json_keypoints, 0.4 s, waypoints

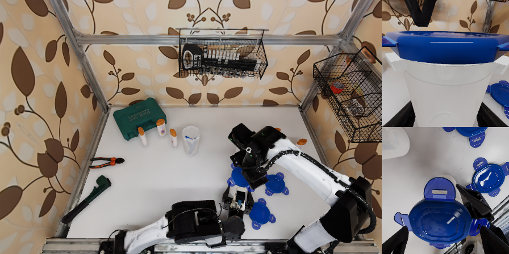R 231 -133 161, 4 2 -100, -88 -48 -5, 93. L 223 -127 65, 97 -25 3, -25 -97 4, 73. Camera -119 61 887, 63 1 -78, 0 -100 -1
{"right": {"points": [226.1, -134.9, 281.2, 280.9, -105.7, 163.9, 181.3, -159.8, 158.7]}, "left": {"points": [107.2, -96.2, 61.4, 211.5, -171.3, 66.5, 235.0, -81.9, 63.1]}}

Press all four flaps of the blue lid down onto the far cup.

{"right": {"points": [216.9, -136.1, 266.3, 288.5, -97.1, 163.3, 197.4, -145.7, 136.8]}, "left": {"points": [105.5, -90.1, 42.5, 211.1, -160.0, 36.5, 231.9, -81.2, 42.0]}}
